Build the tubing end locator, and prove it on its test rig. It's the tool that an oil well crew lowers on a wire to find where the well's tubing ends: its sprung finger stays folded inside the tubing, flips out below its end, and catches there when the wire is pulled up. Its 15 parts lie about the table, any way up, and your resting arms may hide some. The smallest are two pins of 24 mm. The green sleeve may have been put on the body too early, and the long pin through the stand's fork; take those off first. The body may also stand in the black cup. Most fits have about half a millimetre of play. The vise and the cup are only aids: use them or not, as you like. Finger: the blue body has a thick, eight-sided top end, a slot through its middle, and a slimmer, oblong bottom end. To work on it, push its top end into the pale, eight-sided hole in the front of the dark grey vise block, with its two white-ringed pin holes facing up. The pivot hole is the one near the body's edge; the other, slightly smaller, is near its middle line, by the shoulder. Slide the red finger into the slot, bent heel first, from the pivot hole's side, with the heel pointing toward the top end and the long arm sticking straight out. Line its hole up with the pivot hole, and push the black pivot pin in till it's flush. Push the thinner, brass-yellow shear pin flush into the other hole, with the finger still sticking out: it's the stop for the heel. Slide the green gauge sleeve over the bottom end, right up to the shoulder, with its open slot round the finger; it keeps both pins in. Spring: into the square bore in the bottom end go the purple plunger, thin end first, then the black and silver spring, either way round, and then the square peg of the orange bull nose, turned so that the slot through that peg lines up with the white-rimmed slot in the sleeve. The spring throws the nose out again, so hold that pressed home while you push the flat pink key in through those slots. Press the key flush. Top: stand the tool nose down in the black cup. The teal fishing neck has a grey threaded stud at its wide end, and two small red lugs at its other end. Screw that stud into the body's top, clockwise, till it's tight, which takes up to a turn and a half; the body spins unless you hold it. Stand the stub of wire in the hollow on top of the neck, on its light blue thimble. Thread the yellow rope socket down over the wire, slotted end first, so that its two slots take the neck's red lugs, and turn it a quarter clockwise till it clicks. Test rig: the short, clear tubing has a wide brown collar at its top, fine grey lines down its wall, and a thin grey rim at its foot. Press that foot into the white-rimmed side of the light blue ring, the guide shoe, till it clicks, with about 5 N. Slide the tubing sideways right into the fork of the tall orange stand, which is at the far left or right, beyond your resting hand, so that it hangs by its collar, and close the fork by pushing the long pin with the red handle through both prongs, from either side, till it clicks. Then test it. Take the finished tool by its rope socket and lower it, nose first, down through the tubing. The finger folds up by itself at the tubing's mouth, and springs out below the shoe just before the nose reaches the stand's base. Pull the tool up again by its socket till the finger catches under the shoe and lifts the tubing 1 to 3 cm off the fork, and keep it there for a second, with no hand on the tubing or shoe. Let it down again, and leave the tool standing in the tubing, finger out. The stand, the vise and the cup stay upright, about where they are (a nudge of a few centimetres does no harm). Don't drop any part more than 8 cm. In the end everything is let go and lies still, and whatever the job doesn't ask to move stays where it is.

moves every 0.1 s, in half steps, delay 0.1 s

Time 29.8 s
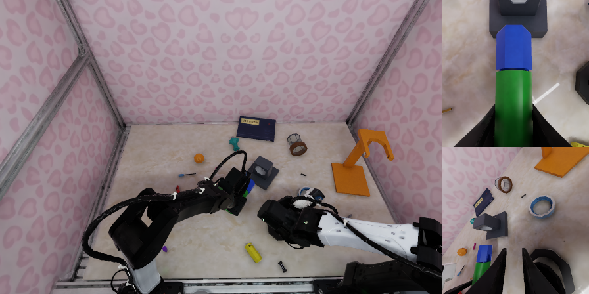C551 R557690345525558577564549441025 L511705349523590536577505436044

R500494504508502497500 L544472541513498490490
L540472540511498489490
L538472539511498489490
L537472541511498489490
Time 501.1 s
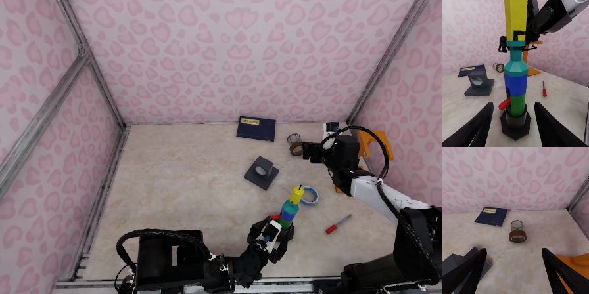C551 R587674395494540591600507503087 L542682317561509578578505438066

R497478512520494499500
R494472510518494499500
R494472509517494500500
R495476507515494500500
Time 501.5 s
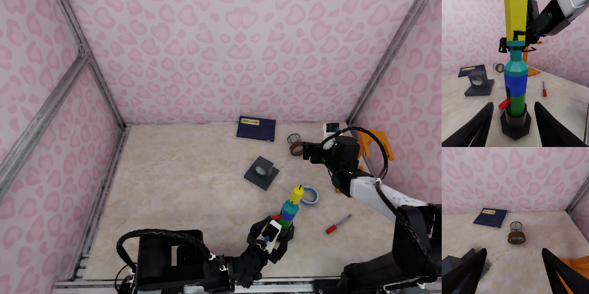C551 R588674396495538592600506503087 L542682317561509578578505438066

R495478507515494500500
R496480505513496499500
R496482505511498500500
R498484504508498501500
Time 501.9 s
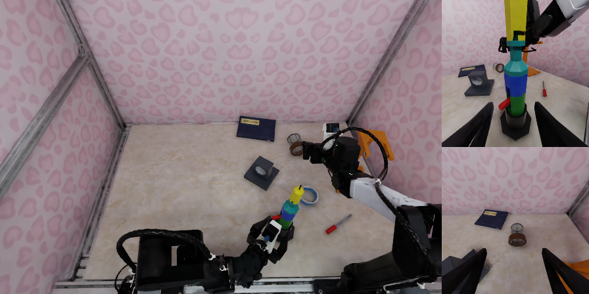C551 R587673397493535593600506505087 L542682317561509578578505438066

R498488504
R500496500
hold
hold
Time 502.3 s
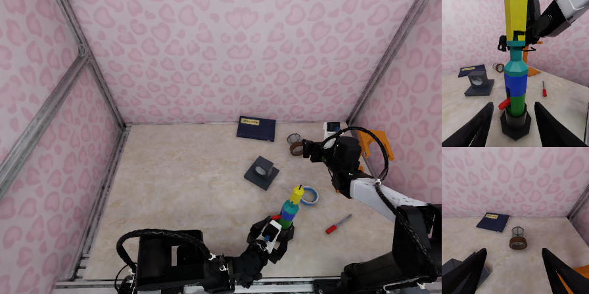C551 R587671397492532594600506507087 L542682317561509578578505438066

R503514503501502498500
R504526506504502495500
R503536510505502493500
R503538510507502494500
